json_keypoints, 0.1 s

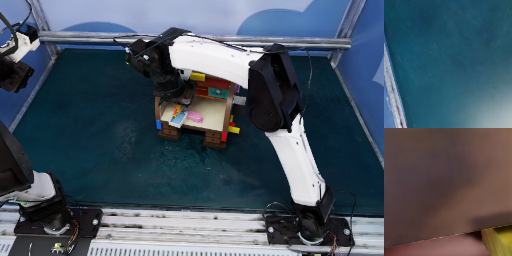R 309 14 141, 45 -20 -87, -36 -93 3, 32. L 230 395 251, 52 8 -85, -28 -93 -25, 0. Camera -296 -34 686, 67 3 -74, 4 -100 0
{"right": {"points": [254.9, 38.1, 245.2, 318.9, 38.1, 140.4, 299.8, -10.5, 141.8]}, "left": {"points": [168.2, 385.6, 353.7, 227.3, 385.5, 248.8, 232.8, 404.0, 253.8]}}

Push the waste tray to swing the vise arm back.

{"right": {"points": [251.7, 40.2, 250.0, 315.1, 39.9, 144.7, 295.7, -9.4, 146.5]}, "left": {"points": [168.1, 383.0, 357.7, 227.2, 383.1, 252.8, 232.7, 401.7, 257.9]}}
